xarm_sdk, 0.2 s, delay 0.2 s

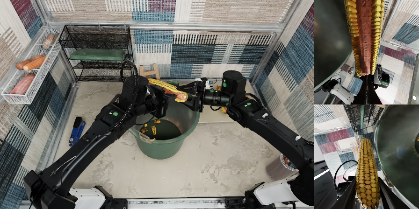R 320 -7 352, 30 94 -17, -25 -9 -96, 47. L 295 25 369, 55 -77 -32, 41 -9 91, 0. Camera -147 94 885, 62 -2 -79, -2 -100 1
right.set_servo_cartesian([319.8, -7.2, 351.9, -99.9, 12.0, -19.6])
right.set_gripper_position(428)
left.set_servo_cartesian([295.2, 24.6, 368.8, 109.6, 15.6, 41.3])
left.set_gripper_position(0)

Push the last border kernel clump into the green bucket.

right.set_servo_cartesian([319.1, -6.9, 351.8, -99.9, 12.1, -19.4])
right.set_gripper_position(23)
left.set_servo_cartesian([308.0, 11.9, 357.3, 109.9, 15.8, 41.4])
left.set_gripper_position(137)
